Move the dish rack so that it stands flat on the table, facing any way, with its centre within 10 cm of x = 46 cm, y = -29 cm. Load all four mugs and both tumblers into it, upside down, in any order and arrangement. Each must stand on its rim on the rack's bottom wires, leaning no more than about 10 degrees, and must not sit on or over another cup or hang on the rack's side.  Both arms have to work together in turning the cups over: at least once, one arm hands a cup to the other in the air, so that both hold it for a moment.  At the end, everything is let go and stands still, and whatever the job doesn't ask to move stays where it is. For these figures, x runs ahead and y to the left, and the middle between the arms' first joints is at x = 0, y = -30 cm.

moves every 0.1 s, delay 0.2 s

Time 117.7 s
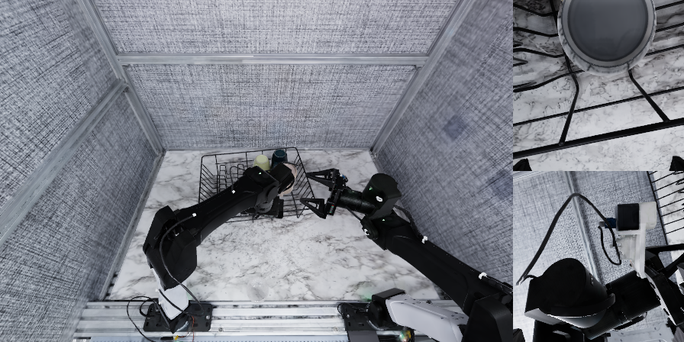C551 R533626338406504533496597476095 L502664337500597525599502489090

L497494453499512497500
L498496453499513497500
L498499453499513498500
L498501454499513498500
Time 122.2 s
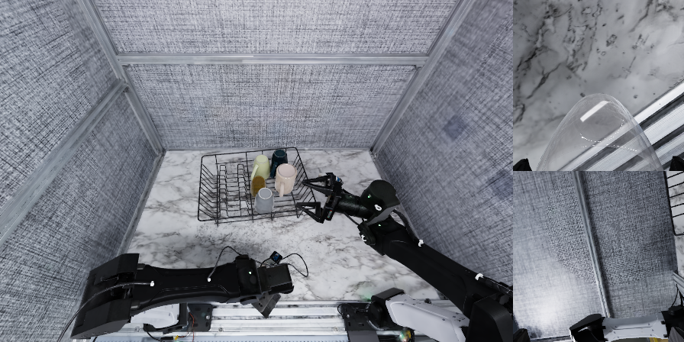C551 R529625331403499525494598481088 L500684281511599512578499438090

L502504503500501501460
L502504503500501501460
L502504503500501501460
L502504503500501501460
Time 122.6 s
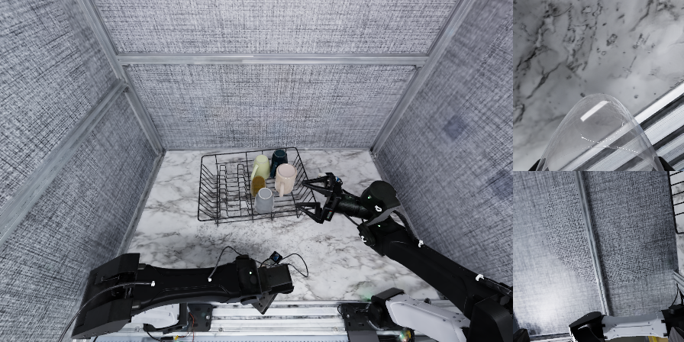C551 R529625331403498524494598483088 L499684281511599512578499438068

L502504503
L502504502
L501503503
L501502503
L504488505501501499490
L508475507501502498490
L513467511502502493490
L519463515502503487490
L517465522502503480490
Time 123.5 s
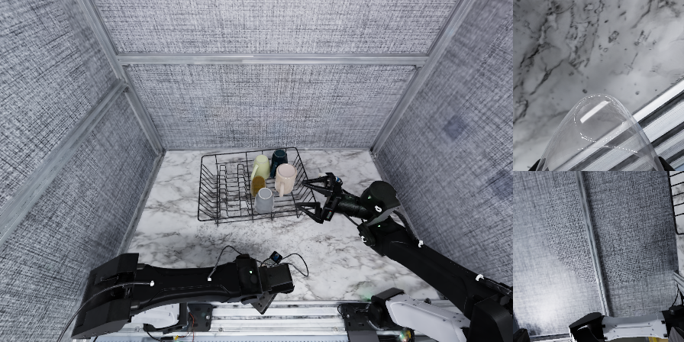C551 R529625331403498524494598483088 L500682281511599512578499437068

L516466526502503476490
L518464531503503472490
L519465531504503470490
L520464532505504469490
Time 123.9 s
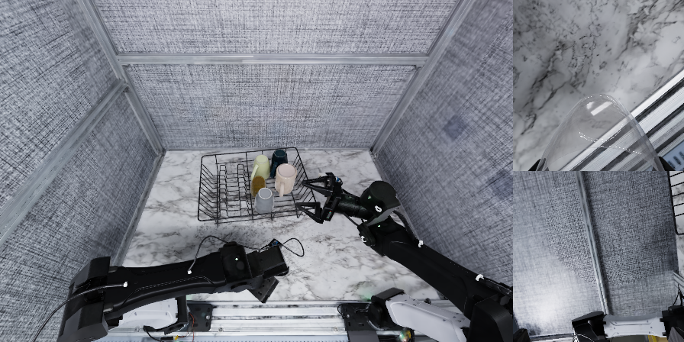C551 R529625331403498524494598483088 L502672287527596512578486439068

L521462533507504468490
L523459533508505466490
L523456533509505465490
L523453533510505465490
